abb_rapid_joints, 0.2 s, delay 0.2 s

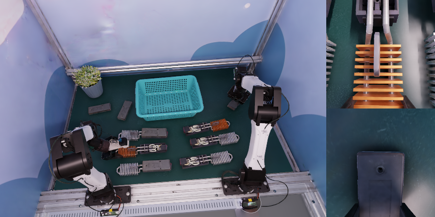R joints -8 127 96 -43 10 36, 469 -402 19, 21 -21 -96, -71 -70 -1, 45. L joints 15 89 37 -47 36 109, 199 259 22, 2 -60 -80, -100 0 -2, 52. Camera -193 48 936, 57 -1 -82, -7 -100 -3
T_ROB_R: MoveAbsJ [-8.2,126.7,96.2,-43.4,10.1,35.6], vmax, fine, tool0;
T_ROB_R: g_MoveTo 45.4;
T_ROB_L: MoveAbsJ [15.2,89.0,37.5,-47.4,36.0,108.6], vmax, fine, tool0;
T_ROB_L: g_MoveTo 52.2;

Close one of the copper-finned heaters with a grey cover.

T_ROB_R: MoveAbsJ [-6.1,120.7,94.4,-47.9,8.8,31.7], vmax, fine, tool0;
T_ROB_R: g_MoveTo 29.8;
T_ROB_L: g_MoveTo 36.3;
